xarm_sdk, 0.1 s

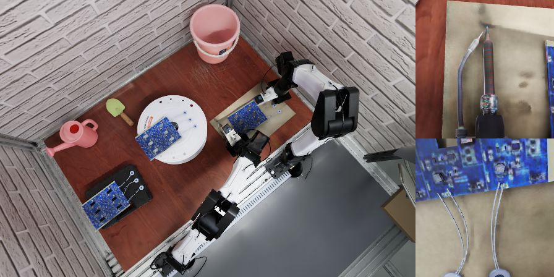R 255 -435 52, 2 9 -100, 97 -24 0, 35. L 238 -173 23, 66 -11 -74, -1 -99 14, 29. Camera 145 41 918, 17 -14 -98, -63 -78 0
right.set_servo_cartesian([254.8, -435.1, 51.7, -179.9, -5.1, 75.8])
right.set_gripper_position(339)
left.set_servo_cartesian([238.3, -172.5, 22.6, 169.4, -40.8, 6.6])
left.set_gripper_position(282)

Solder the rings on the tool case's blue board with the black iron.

right.set_servo_cartesian([254.9, -435.3, 51.8, -179.9, -4.9, 75.8])
right.set_gripper_position(336)
left.set_servo_cartesian([240.1, -176.8, 48.1, 167.0, -41.1, 8.6])
left.set_gripper_position(0)
